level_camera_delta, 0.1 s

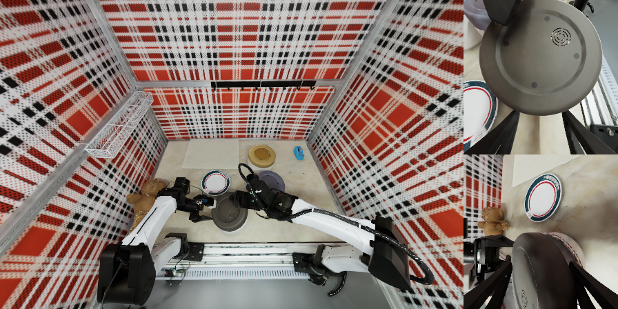R 28 643 256, -59 72 36, 80 59 12, 84. L -107 690 217, 74 67 -1, -2 1 -100, 65. Camera 796, 0 77 64, 100 1 0

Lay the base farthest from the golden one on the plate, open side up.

R490471475483466535486 L505494502501501497501
